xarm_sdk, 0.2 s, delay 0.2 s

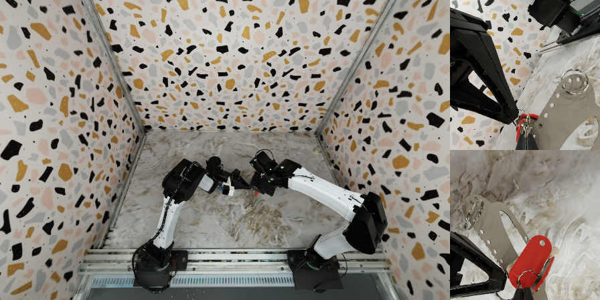R 254 -84 147, 29 17 -94, -37 -88 -28, 2. L 268 -52 124, -47 -88 1, -47 24 -85, 2. Camera -144 77 874, 64 -3 -76, -1 -100 3
right.set_servo_cartesian([254.2, -83.9, 147.0, -163.5, -11.2, -26.2])
right.set_gripper_position(18)
left.set_servo_cartesian([267.7, -51.6, 124.4, -89.5, -31.9, 152.0])
left.set_gripper_position(14)

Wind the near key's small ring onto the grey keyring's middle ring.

right.set_servo_cartesian([250.8, -83.8, 144.7, -163.6, -10.2, -25.7])
right.set_gripper_position(0)
left.set_servo_cartesian([270.1, -53.6, 128.0, -89.5, -30.4, 152.5])
left.set_gripper_position(0)
